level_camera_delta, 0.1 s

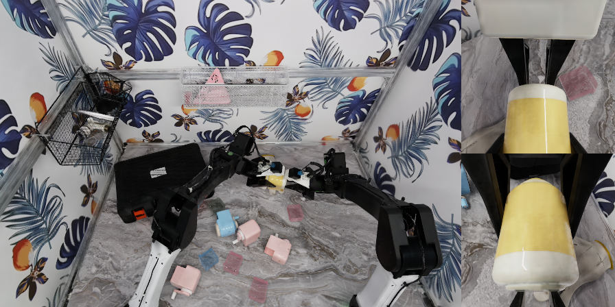R 212 742 527, -74 55 38, 21 -34 92, 21. L 152 720 531, 82 58 3, -20 32 -92, 46. Camera 872, 0 74 67, 100 0 0

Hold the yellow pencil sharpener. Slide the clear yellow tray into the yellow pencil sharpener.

R498516501497500498499 L501502499500500500454
